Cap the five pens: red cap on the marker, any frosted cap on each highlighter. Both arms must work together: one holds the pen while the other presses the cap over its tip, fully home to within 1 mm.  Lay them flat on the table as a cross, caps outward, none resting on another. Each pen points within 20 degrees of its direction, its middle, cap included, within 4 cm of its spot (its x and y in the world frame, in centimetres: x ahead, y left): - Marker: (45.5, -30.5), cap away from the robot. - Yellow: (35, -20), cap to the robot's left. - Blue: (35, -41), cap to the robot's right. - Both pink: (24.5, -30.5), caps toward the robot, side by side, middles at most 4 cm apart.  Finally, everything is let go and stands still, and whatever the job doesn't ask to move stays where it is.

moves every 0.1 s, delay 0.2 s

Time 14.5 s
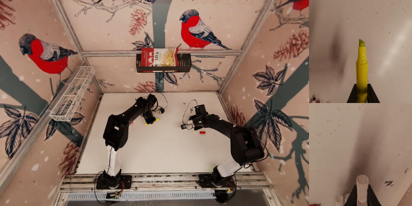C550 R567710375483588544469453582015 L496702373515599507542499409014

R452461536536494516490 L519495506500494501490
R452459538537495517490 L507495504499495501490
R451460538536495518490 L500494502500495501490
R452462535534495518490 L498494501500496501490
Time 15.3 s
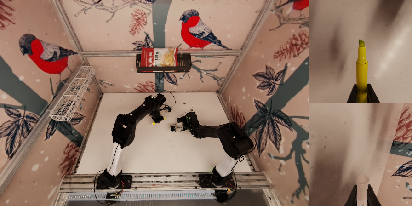C550 R544710385462558572474418551015 L506702375515599506547499412014

R473461516517499509490 L500495501
R477464515515500508490 L500497501
R480463516514500508490
R484462517514501508490
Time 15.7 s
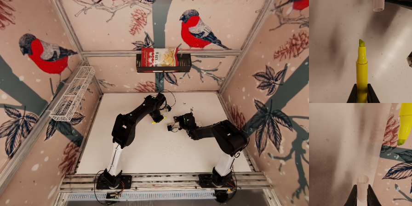C550 R538708387457548576477413543015 L506701375514599507548499413014

R485462515513501507490
R484463513512501507490
R482464511512500507490
R482464511511500507490
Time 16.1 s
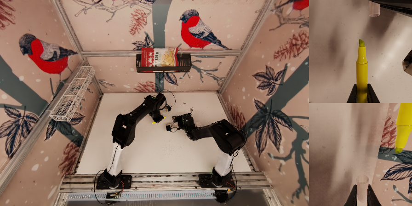C550 R536708388457546577478411541015 L506701375514599507549499413014

R485465512511501506490
R488465513511501506490
R490466513511501506490
R490467513510501506490
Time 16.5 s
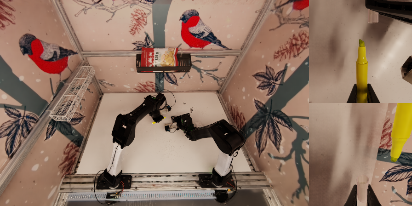C550 R533707387456546578478411540015 L506701375514599507549500413014

R490467513510501506490
R490467513510500506490
R491470511509500506490
R494477507507500505490
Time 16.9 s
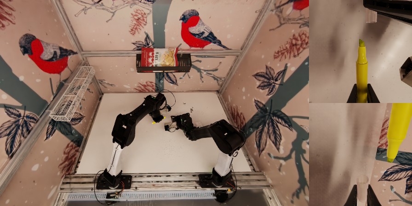C550 R533706388456544579479410538015 L506701375514599507549500413014

R497485503505500503490
R498490501503500502490
R500493501
R500495500
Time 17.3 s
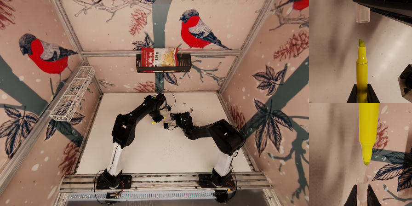C550 R531701390455537581482407533015 L506701375514599507549500413014

R500496500
R501496500
R500497500
hold
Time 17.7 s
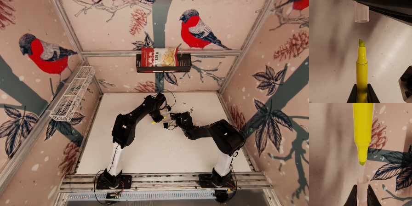C550 R531700391455536581483407532015 L506701375514599507549500413014

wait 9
R498502498
R495502497499500501490
R495502497
R494503497
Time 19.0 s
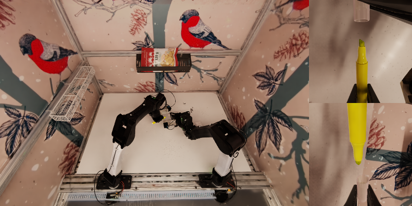C550 R530699390455535582483407531015 L506701375514599507549500413014

R494503498
R495503498499500501490
R495503499
R496503499
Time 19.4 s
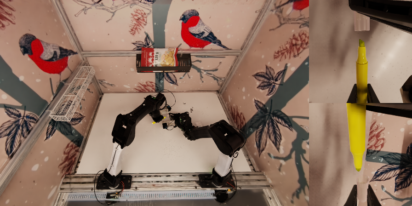C550 R528699389454535581484407532015 L506701375514599507549499413014

R496503499
R497504499
R497504500
R497504500
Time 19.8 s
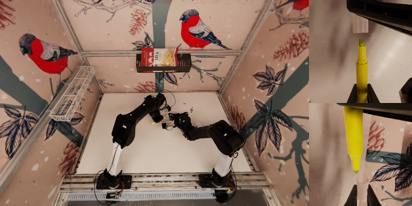C550 R528699389454535582485406532015 L506701375514599507549499413014

R497504500
R498504499
R498505499
R498505499
R498505499
R498504499
R498503499
hold
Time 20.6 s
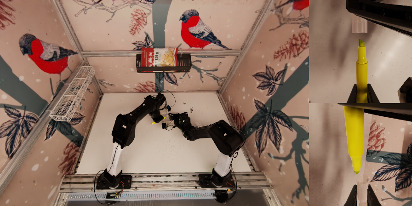C550 R528699389454536582485407532015 L506701375514599507549499413014

hold
R499498500
R499498500
R499498500
R500498501
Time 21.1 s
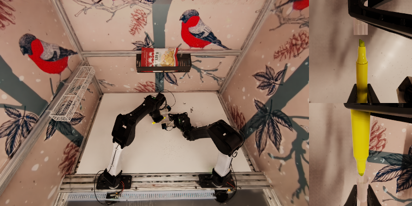C550 R527700389454536581484407533015 L506701375514599507549499413014

R500498501
R501498501 L499500498
R501498501 L498501498
R502498502 L498501498
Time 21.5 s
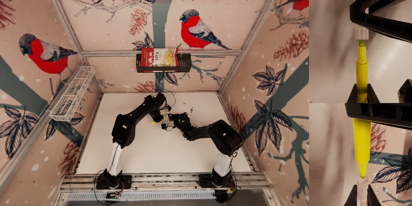C550 R527700388453536581484407533015 L506701376514599508549500413014

R501498501 L499501498
R501497500 L499501498
R500497500 L499501498
R499497499 L499501498
R496497498 L499501498
R494497497 L499501498
R491497495 L499500498
R488497494
R485497493
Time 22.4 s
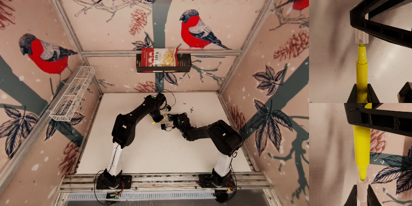C550 R526700388453536581484407533015 L506701376514599508549500413014

R484497493
R488496496
R488496496 L503500502
R491496498500498501490 L505500504502501499490
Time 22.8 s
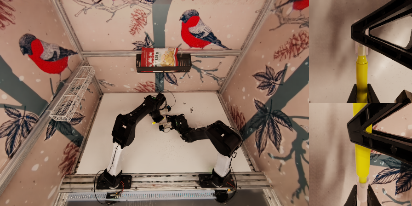C550 R522700385454536581484407533015 L506701375514599507549499413014

R490496497500497501490 L507500505502502498490
R487496496501495501490 L509500506503501497490
R487496496501495501490 L509500506503501497490
R485496494501494501490 L510500507503501496490
R482496493501493501490 L512500508503501495490
R482496492501493501490 L513500507503502495490
R483496493501493501490 L513500507503502495490
R483496492500493501490 L513500507503502495490
R483496492500493501490 L513500507503502495490
R483496492501493501490 L513500507503502495490
R483496492501493501490 L513500507503501495490
R484496493500493501490 L512500507503501495490
R484496493500494501490 L512500507503502495490
R485496493500494501490 L512500507503502496490
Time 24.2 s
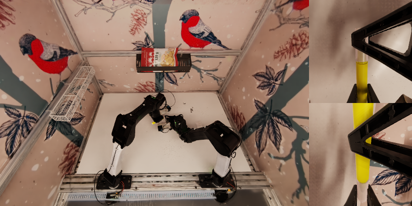C550 R521700385454536581484407533015 L506701375514599507550499413014

R487496493500494501490 L511500505502501496490
R487496493501494501490 L511500505502501496490
R488497493501494501490 L512500505502501496490
R488496493501494502490 L512500505502502496490
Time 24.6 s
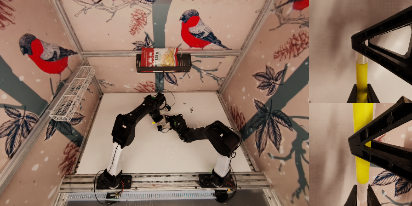C550 R520700385454537581483407533015 L506701376514599507550499413014

R487496492501494502490 L512500505502501496490
R488496493501494502490 L512500505502501496490
R488496493501494501490 L512500505502501496490
R488497493501494501490 L512500505502501496490
R488497492501494502490 L512500505502501496490
R488497492501494502490 L512500505502501496490
R492497495501496502490 L509500503502501497490
R497497498501498502490 L505500501501501499490
R502497500501500501490 L502500500500501500490
R506497503501501501490 L499500498500501501490
R506497502501501502514 L500500498
R506497502501501502514 L500500498
R506497502501501501512 L500500498
R518502508499507499500 L488502493497499505490
R521503510499508498500 L485503492496498506490
R521503510499508498500 L485503492496498506490
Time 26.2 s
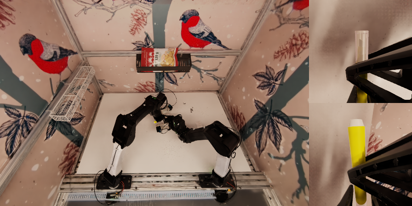C550 R516698383449534579484406531027 L509700377518598510547500412014

R529503514499508498500 L479504488496498505490
R536503516499507498500 L472504485496498505490
R545504517498507498500 L471503485496497505490
R551501517499507497500 L472500484496497506490
R553502508494507494500 L475500488496490505490
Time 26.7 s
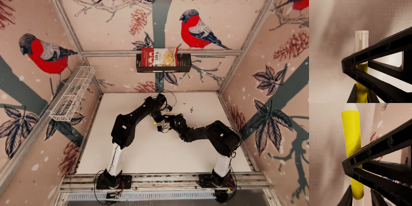C550 R519699385449536578484407533028 L508702376519598511547500412014

R551504498488507491500 L476500489497484505490
R550510489481507488500 L478498492498477505490
R551522483474507485500 L479494497501471505490
R552531481470507483500 L480493499502468505490
